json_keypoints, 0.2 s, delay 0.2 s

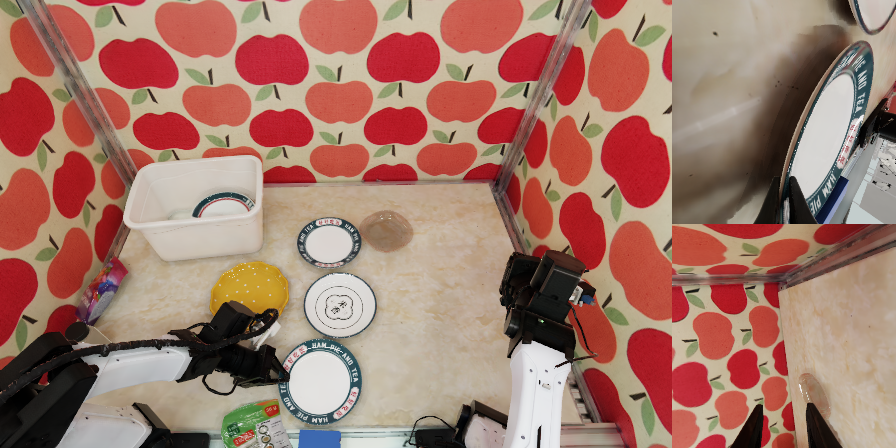R 288 -413 220, 86 -22 -46, -45 11 -89, 32. L 138 65 21, -6 -71 -70, -8 -70 71, 8. Camera -140 -54 858, 64 0 -76, -1 -100 -1
{"right": {"points": [184.6, -386.3, 275.4, 299.5, -415.5, 243.3, 276.2, -409.6, 197.0]}, "left": {"points": [145.3, 150.4, 105.2, 136.8, 55.3, 31.2, 139.0, 75.0, 11.0]}}

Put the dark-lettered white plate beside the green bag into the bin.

{"right": {"points": [184.8, -386.3, 275.7, 299.8, -415.5, 243.6, 276.1, -409.6, 196.8]}, "left": {"points": [153.1, 165.1, 133.9, 144.5, 68.9, 62.0, 145.7, 82.1, 47.0]}}
